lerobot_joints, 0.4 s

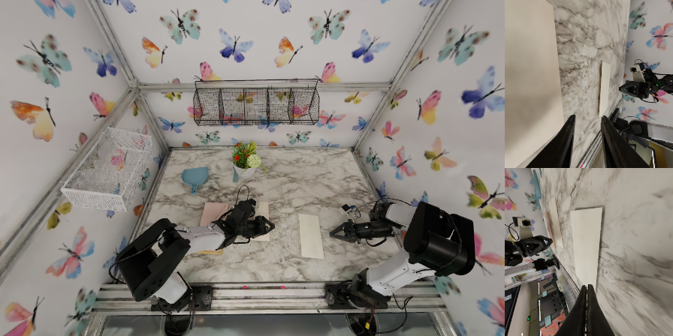R joints -29 101 44 -63 -48 -36, 204 -273 50, 9 81 -58, -6 -58 -81, 0. L joints -43 93 35 19 25 -60, 229 -8 65, 22 -78 -59, -5 -61 79, 33. Camera -52 60 796, 63 0 -77, -1 -100 0
{"right_j1.pos": -29.1, "right_j2.pos": 100.6, "right_j3.pos": 44.5, "right_j4.pos": -62.8, "right_j5.pos": -47.9, "right_j6.pos": -36.1, "right_grip.pos": 0, "left_j1.pos": -43.3, "left_j2.pos": 92.9, "left_j3.pos": 34.6, "left_j4.pos": 18.6, "left_j5.pos": 24.7, "left_j6.pos": -59.6, "left_grip.pos": 37}

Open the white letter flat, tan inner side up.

{"right_j1.pos": -29.1, "right_j2.pos": 100.6, "right_j3.pos": 44.5, "right_j4.pos": -62.8, "right_j5.pos": -47.9, "right_j6.pos": -36.1, "right_grip.pos": 0, "left_j1.pos": -49.3, "left_j2.pos": 100.8, "left_j3.pos": 43.2, "left_j4.pos": 18.9, "left_j5.pos": 21.6, "left_j6.pos": -63.8, "left_grip.pos": 36}
